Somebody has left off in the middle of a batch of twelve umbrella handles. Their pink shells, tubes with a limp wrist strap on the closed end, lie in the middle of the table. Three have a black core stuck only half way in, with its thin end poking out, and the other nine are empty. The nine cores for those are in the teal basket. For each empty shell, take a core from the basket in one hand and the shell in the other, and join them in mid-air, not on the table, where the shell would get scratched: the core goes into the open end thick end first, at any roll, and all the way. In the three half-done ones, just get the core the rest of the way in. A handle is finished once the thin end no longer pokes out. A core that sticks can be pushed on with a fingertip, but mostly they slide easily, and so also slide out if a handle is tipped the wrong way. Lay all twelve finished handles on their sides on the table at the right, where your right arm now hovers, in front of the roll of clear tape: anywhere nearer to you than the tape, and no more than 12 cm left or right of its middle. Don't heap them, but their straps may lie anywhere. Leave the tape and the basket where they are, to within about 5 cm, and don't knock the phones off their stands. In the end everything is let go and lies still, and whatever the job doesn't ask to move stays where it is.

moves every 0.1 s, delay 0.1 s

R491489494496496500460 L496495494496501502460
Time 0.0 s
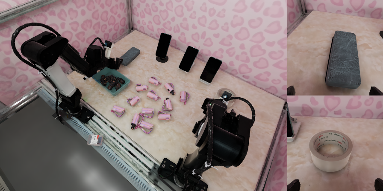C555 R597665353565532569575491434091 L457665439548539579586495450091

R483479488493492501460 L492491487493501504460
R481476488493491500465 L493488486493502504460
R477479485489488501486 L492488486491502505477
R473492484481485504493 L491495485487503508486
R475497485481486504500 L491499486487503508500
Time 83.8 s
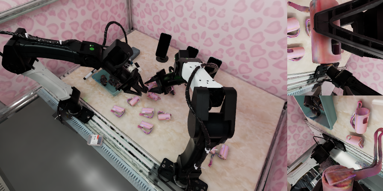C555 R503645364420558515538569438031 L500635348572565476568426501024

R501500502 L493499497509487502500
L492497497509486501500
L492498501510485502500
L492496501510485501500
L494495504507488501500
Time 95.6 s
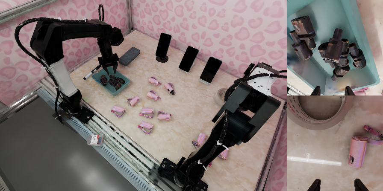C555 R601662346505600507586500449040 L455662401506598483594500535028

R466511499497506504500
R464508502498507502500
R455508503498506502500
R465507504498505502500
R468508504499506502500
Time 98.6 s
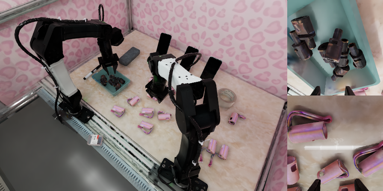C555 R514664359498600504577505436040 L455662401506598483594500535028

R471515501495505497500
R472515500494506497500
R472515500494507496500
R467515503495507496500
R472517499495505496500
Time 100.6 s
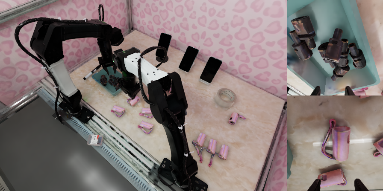C555 R483664365497600503572504431040 L455662401506598483594500535028

R502519496496501496500
R502517496496501496500
R502513496497501496500
R502507497
R502502498
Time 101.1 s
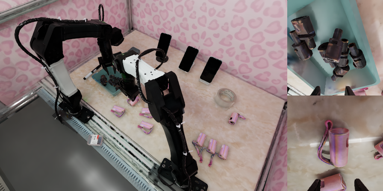C555 R483668364500600500571500430040 L455662401506598483594500535028

R502501498
R502500498
hold
hold
hold
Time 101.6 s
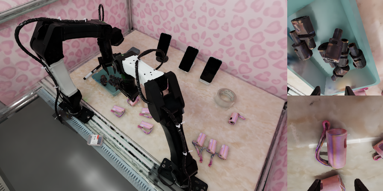C555 R483669364501600499571499430040 L455662401506598483594500535028

hold
hold
hold
hold
hold
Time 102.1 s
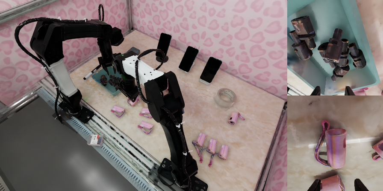C555 R483669364501600499571498430040 L455662401506598483594500535028

hold
hold
hold
hold
hold
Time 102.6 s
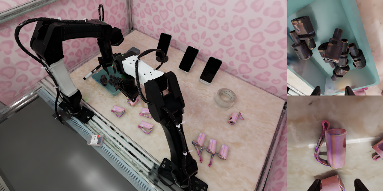C555 R483669364501600499571498430040 L455662401506598483594500535028

hold
hold
hold
hold
hold
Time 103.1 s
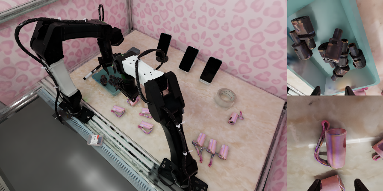C555 R483669364501600499571498430040 L455662401506598483594500535028

hold
hold
hold
hold
hold
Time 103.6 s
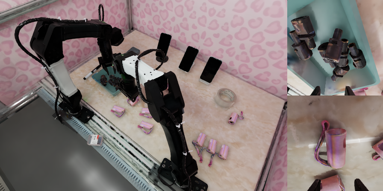C555 R483669364501600499571498430040 L455662401506598484594500535028

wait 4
L500501500
L500502500
L500502500
L500502500
L499502499
L499502499
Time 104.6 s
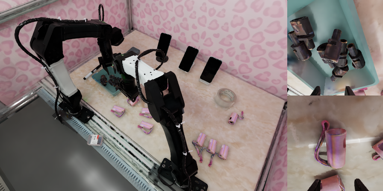C555 R483669364501600499571498430040 L455662402506599484594500535028

L499502499
L499502499
L499502499
L499502498
L499502498
L499502499
L499502499
L499502499
L499502499
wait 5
L500501499
hold
hold
hold
hold
R504506505 L485502502503495502471
R509512509500499500500 L471504504506490503471
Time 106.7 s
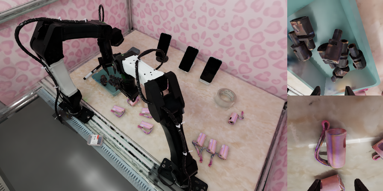C555 R483669364501600499571499430040 L455663401506598484594500535020

R509520510 L459507506510485504488
R507525509500498501500 L456504511514482505500
R504522508 L470501512512486504500
R501520507 L478508513511488504500
R499519507 L483513512509490503500
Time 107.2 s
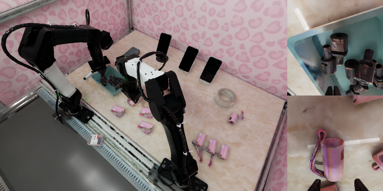C555 R486673364501600499572498431040 L442667401503600491587502550000

R499520505 L482516509509490503500
R500517504 L488508510508493502500
R500517504 L494506511508495501500
R500517504 L497506511507497500500
R501518503 L497508508505498501500
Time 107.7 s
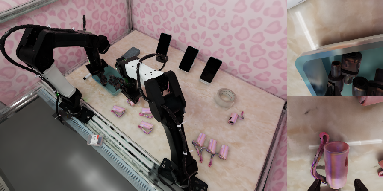C555 R485676365500600501572500431040 L437673402501600495583502556000

R501518502 L497507507504498501500
R501519502 L498506508504498501500
R501519502 L497508507503498501500
R501519502 L497509506503498501500
R501520502 L497508505502498501500
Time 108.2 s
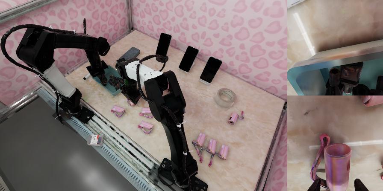C555 R485677365500600501572501431040 L437677403502600497582500557000

R501518502 L497505505502498501500
R501517502 L496505504502498502500
R502517501 L496505503502498502500
R502517501497500499500 L496505503
R502517501497500499500 L496505503
R502517501497500499500 L496505503
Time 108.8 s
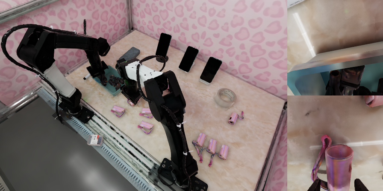C555 R485678366500600502572502431040 L437677403502600497582500557000

R502515500 L496505503
R501511500 L496505503
R500505499 L496505503
L496505503
L496505503
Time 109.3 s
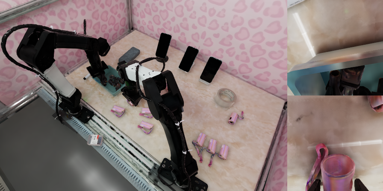C555 R485682366501600499572499431040 L437677403502600498582500557000

L496505503
L496504503502498502524
L496504503502498502524
L496505503501498502518
L497503503
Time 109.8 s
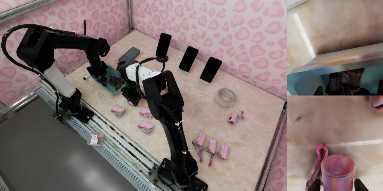C555 R485682366500600499572499431040 L437677403502600498582500557023

L497506502
L497509502
L497511502
L497514502
L497516503
L497517503
L497517503
L498517503
L498516503
L498515503
L498515503
L498515503
L498515503
L498515503
R500499500500500500461 L498515503501499501477
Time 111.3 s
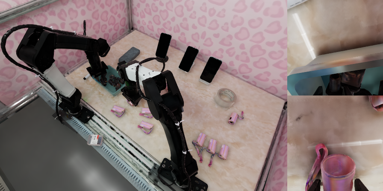C555 R485682366501600499572499431040 L437677403502600499582499557023

R500499500500500500461 L498515503501499501477
R500499500500500500470 L498513503501499501491
R500499500500500500470 L498510502
R500499500500500500470 L498510502
L498510502
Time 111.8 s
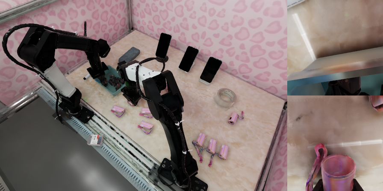C555 R485682366501600499572499431030 L437679403502600499582500557000

L498510502
L498510502
L498510502
L498510502
L498510502
L498510502
L498510502
L498510502
L498507502500500501529
L498505502500500501529
L501487501501500501521
L502468496
L506462490
L510465486
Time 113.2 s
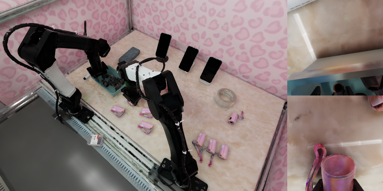C555 R486682366501600499572499431031 L437677403501600499581500558028

L510476482
L507483482
L505485487
L506484492
L506484494
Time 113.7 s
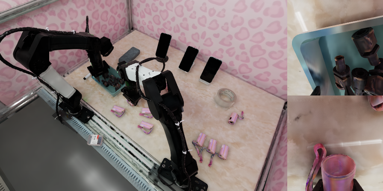C555 R486682366501600499572499431031 L440671397500600498582502557028

L506484495
L506485495
L506485495
L505486497
L503487500
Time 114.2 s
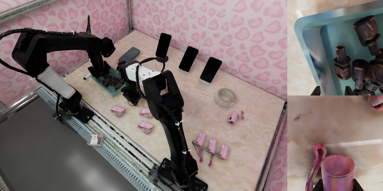C555 R486682366501600499572499431031 L442670395499600498582502558028

L502488501
L502488502
L502489502
L502489502
L502490502
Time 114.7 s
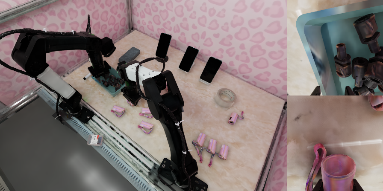C555 R486682366501600499572499431031 L442668395500600498581501558028

L501494500
L500498499
hold
hold
hold
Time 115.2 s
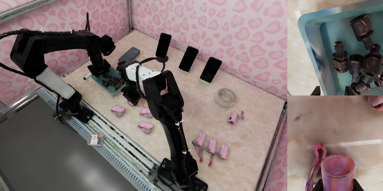C555 R485682366501600499572499431031 L443666395500600500581500558028

hold
L495506513500495499500
L491511523500490499500
L492511523500491499500
L496518519500493499500
L499521514501495499500
L499524512500494499500
L497521507499495500500
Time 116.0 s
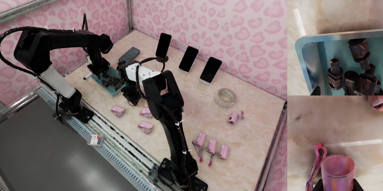C555 R485682366501600499572499431031 L440670401500600500574500567028

L498520505499497499500
L499518503
L499520501
L499519500
L499518500
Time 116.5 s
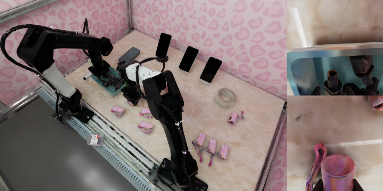C555 R485682366501600499572499431031 L440676403501600500573499569028

L499517500
L499517500
L498515499
L498513499
L498510499
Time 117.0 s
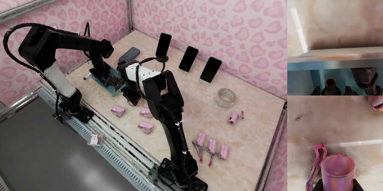C555 R485682366501600499572499431031 L440679403501600501573499569028

L498509498
L497509498
L497508497
L498507497
L500504498
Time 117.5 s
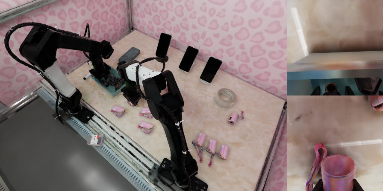C555 R485682366501600499572499431031 L440681403500600500572500569028

hold
hold
L500500499500500500471
L500500499500500500471
L500500499500500500487
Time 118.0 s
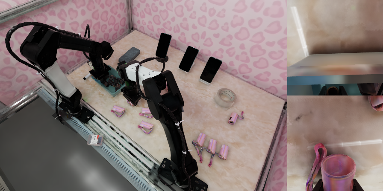C555 R485682366501600499572499431031 L440681403501600500572500570013

L500500500500500500487
L500500499500500500487
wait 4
R500485500 L500483500
R500471500 L500466500
R501461500504498504490 L506446499504505497490
R504457498507495507490 L513432500509509493490
